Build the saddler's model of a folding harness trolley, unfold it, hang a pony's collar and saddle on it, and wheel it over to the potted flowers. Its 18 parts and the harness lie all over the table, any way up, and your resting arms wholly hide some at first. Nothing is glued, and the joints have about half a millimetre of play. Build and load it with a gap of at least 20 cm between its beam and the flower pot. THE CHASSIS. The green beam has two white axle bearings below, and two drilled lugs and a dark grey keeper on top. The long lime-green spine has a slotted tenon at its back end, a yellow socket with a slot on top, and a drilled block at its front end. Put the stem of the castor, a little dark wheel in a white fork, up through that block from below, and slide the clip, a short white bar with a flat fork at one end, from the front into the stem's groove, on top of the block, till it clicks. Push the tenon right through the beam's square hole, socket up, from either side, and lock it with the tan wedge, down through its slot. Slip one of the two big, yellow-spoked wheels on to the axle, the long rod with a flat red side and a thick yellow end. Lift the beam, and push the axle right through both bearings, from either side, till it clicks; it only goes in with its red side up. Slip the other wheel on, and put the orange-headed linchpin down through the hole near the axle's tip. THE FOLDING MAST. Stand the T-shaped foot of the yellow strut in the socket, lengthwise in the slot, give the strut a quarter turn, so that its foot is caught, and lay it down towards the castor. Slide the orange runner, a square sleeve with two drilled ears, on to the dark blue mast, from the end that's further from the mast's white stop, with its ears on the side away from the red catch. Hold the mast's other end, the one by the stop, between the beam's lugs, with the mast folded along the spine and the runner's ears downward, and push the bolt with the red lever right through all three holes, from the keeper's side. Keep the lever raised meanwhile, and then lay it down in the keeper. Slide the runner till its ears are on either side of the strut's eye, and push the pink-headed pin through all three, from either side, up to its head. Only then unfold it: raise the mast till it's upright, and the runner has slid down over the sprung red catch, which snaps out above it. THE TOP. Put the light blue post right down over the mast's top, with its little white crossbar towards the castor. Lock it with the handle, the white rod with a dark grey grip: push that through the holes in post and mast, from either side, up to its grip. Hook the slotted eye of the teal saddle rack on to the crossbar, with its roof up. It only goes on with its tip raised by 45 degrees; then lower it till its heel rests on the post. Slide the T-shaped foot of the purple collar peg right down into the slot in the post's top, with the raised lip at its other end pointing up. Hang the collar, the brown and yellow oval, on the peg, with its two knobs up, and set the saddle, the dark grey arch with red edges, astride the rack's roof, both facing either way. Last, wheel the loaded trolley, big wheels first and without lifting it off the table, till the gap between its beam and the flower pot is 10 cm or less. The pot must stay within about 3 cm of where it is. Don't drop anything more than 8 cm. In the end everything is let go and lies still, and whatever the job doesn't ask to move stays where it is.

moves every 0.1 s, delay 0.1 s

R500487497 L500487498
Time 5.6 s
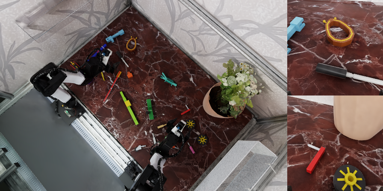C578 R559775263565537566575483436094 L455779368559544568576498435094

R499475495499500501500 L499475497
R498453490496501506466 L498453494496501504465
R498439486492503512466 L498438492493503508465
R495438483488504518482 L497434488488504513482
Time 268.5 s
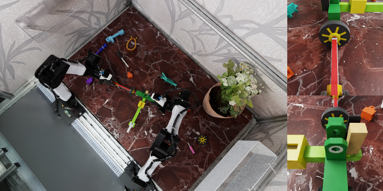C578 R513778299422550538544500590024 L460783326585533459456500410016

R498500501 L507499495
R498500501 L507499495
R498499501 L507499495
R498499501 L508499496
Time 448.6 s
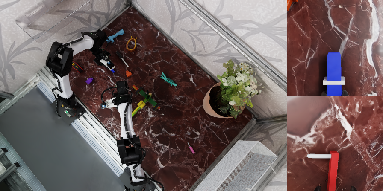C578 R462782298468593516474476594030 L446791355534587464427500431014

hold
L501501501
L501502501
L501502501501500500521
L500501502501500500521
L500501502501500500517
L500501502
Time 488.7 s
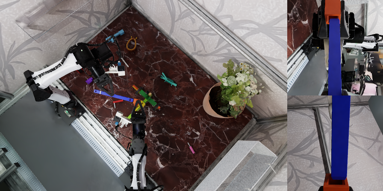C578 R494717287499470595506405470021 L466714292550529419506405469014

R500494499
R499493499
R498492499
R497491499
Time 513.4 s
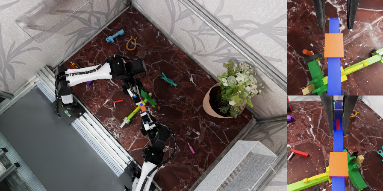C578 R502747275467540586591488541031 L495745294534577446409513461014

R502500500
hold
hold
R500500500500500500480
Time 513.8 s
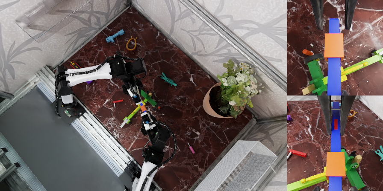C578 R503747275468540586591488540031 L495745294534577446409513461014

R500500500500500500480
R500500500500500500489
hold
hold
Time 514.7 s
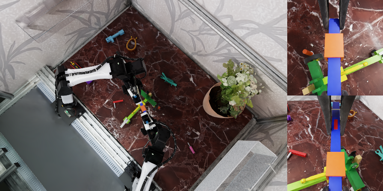C578 R503747275468540586591488540013 L495745294534577446409513461014

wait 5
L500500500500500500514
L500500500500500500513
L500500500500500500511
hold
hold
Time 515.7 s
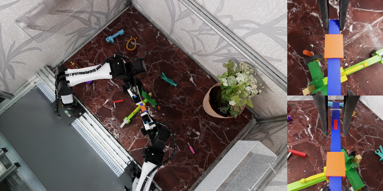C578 R503747275468540586591488539013 L495745294534576445409513461025

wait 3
L498498503
L498496507
L496493508
L496492508
L494493509
L493494509
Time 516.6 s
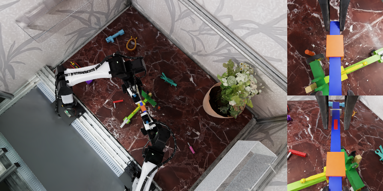C578 R503747275468540586591488539013 L495742295534576446409514461025

L493494508
L493494507
L493493508
L493493508
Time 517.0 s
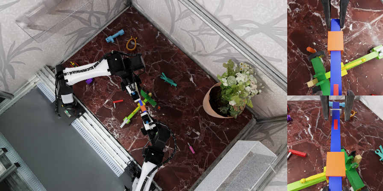C578 R503747275468540586591488539013 L494740297535577446409514461025

L494496506
L496499504
L497501502
L498501502
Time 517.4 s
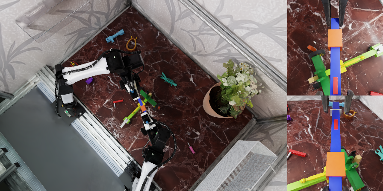C578 R503747275468540586591488539013 L493738298534577446409513461025

L498501502
L498500502
L499501502
hold
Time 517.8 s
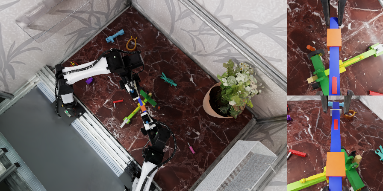C578 R503747275468540586591488539013 L492738298534577445409513462025

hold
hold
hold
L494493507
L489486515501500501500
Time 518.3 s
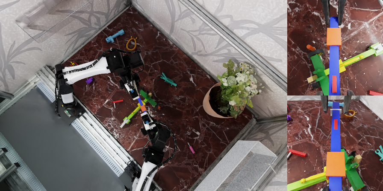C578 R503747275468540586591488539013 L492739299534577445409513462025

L480484525502500502540
L473488529503502503540
L469495526503503505540
L465507522503505507522
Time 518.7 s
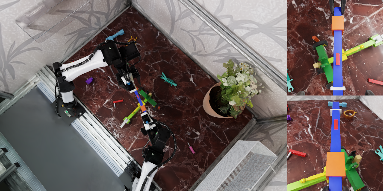C578 R503747275468540586591488539013 L488733308536577447409515460069

L463516520504506507513
L462522520505506507500
L461529516506506507500
L462529511507506506500
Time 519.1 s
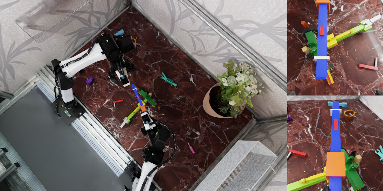C578 R503747275468540586591488539013 L479738315529579446408509463086

L464528508508506504500
L469530505509506502500
L473533503509506501500
L476535501508506501500
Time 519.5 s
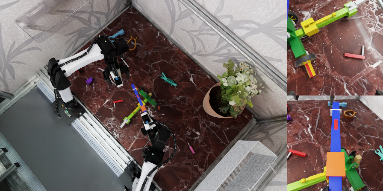C578 R503747275468540586591488539013 L469749317521582446406503467086

L481536498508506500500
L484538496508505500500
L485537494508505500500
L489535491508505500500
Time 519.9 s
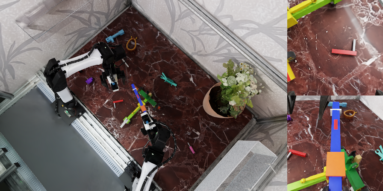C578 R503747275468540586591488539013 L462762315516583447404500471086

L493530491508505500500
L496526490507504499500
L497520493507503499500
L497515496506501500500
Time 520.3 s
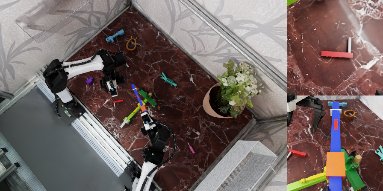C578 R503747275468540586591488539013 L460772311512584448403499476086

L498511496506500500500
L498509496505500501500
L496509495504500501500
L497507495504500501500
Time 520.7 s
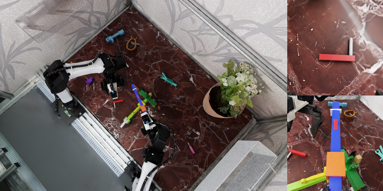C578 R503747275468540586591488540013 L460776309513585449403501477086

L496508495504500502500
L496508494504500502500
L495508495504499502500
L494506497503499502500
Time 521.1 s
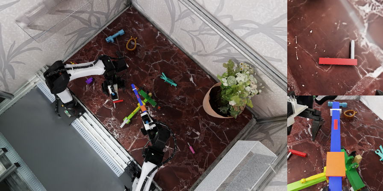C578 R503747275468540586591488540013 L461779308513585450403501478086

L495503499503499502500
L496501500503499502500
L495501500503499502500
L495501499503500502500
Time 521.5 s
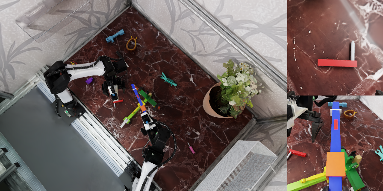C578 R503747275468540586591488540013 L461780307513585450403501477086

L494501499503500502500
L495500499503500502500
L496499500
L498499501
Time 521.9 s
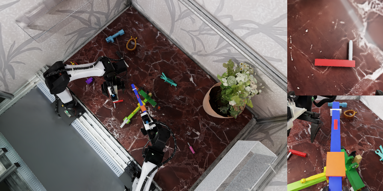C578 R503747275468540586591488540013 L460780307511587451403500477086

hold
hold
hold
hold
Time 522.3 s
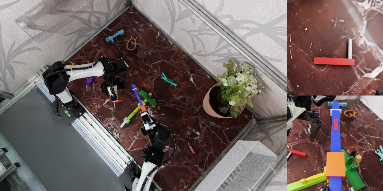C578 R503747275468540586591488540013 L459780307511587453403500477086

hold
L501504497
L502508495500502500500
L503512493
L505513493500502500500
L506515493500502500500
L506517494
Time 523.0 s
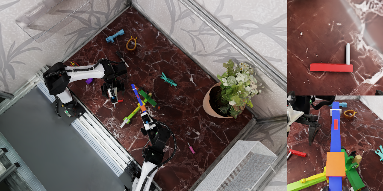C578 R503747275468540586591488540013 L459782305510587452402500479086

L505519494500502501500
L504519494
L505517495
L504516496
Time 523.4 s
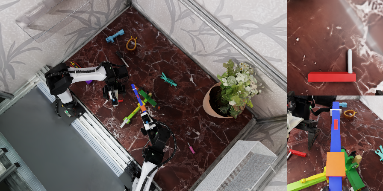C578 R503747275468540586591488540013 L460785302509588452402500482086

L504514498
L504514498
L504514498
L503513498
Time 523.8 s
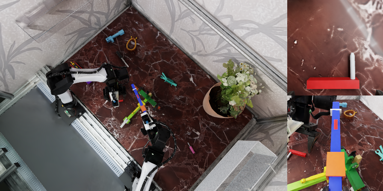C578 R503747275468540586591488540014 L461788301509588453402501482086

L502513498
L502512498
L502511498
L502509499
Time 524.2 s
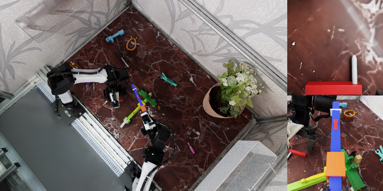C578 R503747275468540586591488540014 L461789300509588453402501482086

L501508499
L501508499
L501508500
L500506500
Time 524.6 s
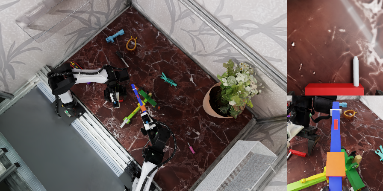C578 R503747275468540586591488540014 L461790300509588453402500482086

L500503500
hold
L500500500500500499460
L500500500500500500460
